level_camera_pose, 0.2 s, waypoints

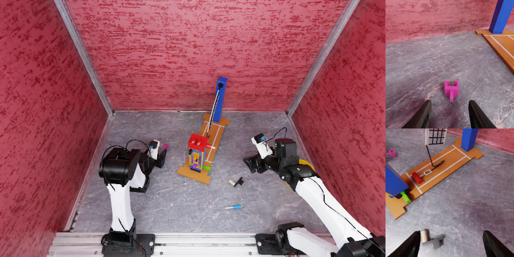R 273 714 434, -36 66 66, 88 0 48, 76. L -162 854 556, 36 25 90, 93 0 -37, 46. Camera 893, 1 77 64, 100 -1 0
R568679359464566566588500548076 L460713389536525590593500463046

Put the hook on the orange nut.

L460714389537526589593499462047
